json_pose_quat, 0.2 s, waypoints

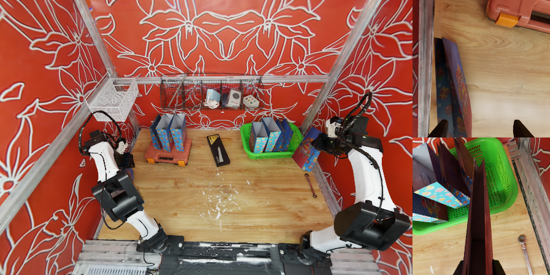R 380 -372 279, 66 8 -75, -15 -96 -24, 25. L 282 503 179, 27 -2 -96, 14 -99 6, 58. Camera -151 72 881, 67 6 -74, 7 -100 -2
{"right": {"position": [0.380, -0.372, 0.279], "rotation": [0.088, -0.928, 0.114, -0.343], "gripper": 0.025}, "left": {"position": [0.282, 0.503, 0.179], "rotation": [0.020, 0.988, 0.076, 0.136], "gripper": 0.058}}

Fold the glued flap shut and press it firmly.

{"right": {"position": [0.415, -0.397, 0.291], "rotation": [0.070, -0.908, 0.072, -0.408], "gripper": 0.021}, "left": {"position": [0.284, 0.527, 0.166], "rotation": [0.007, 0.991, 0.105, 0.088]}}
